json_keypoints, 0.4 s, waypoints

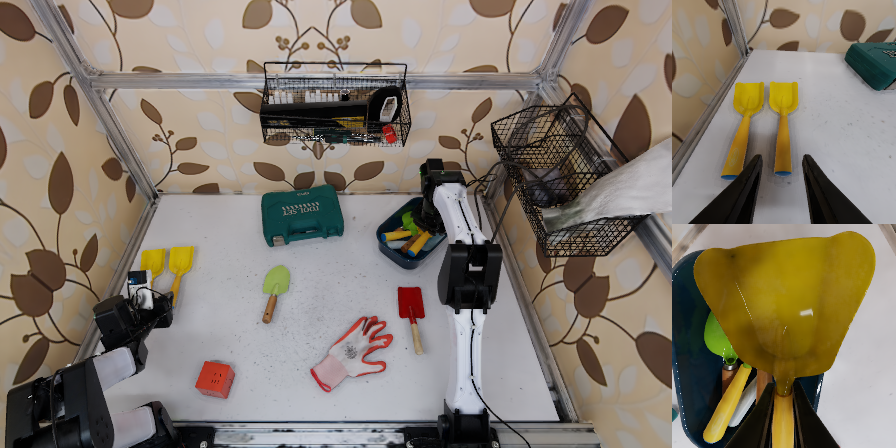R 518 -325 86, 21 -14 -97, -65 -76 -3, 18. L 316 385 75, 87 5 -49, 6 -100 2, 46. Camera -132 -63 889, 64 1 -76, 0 -100 -1
{"right": {"points": [492.4, -308.5, 202.5, 530.2, -310.7, 87.0, 505.7, -339.7, 85.8]}, "left": {"points": [210.9, 379.9, 133.3, 317.6, 352.6, 75.5, 313.5, 418.0, 74.2]}}

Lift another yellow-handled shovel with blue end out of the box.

{"right": {"points": [482.7, -306.8, 256.3, 523.6, -316.8, 143.5, 510.8, -332.1, 141.9]}, "left": {"points": [216.0, 381.7, 161.6, 325.1, 353.7, 108.9, 321.7, 419.3, 107.9]}}
